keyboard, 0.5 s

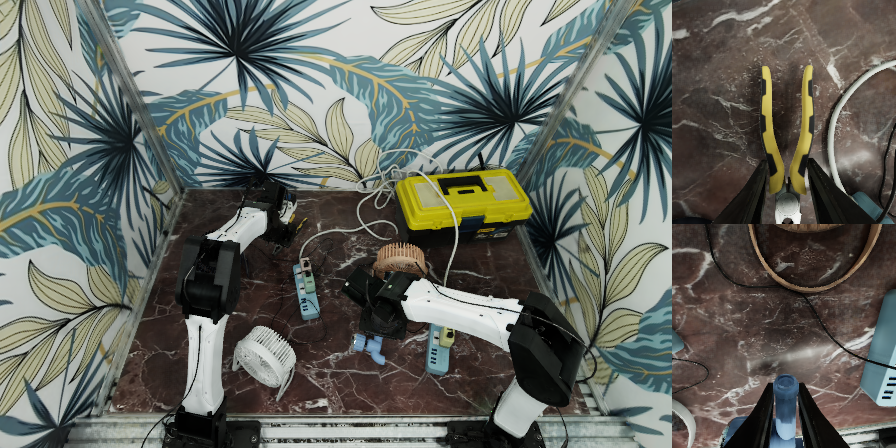R 122 818 333, 3 98 18, 98 1 -22, 22. L -137 849 624, 16 91 38, 93 -2 -36, 39. Camera 889, 2 78 62, 100 -2 0

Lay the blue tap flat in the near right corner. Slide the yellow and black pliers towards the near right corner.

R> d103 r77 w28 k2 e1 x22 L> d58 r123 s68 k2 q3 j1 x39
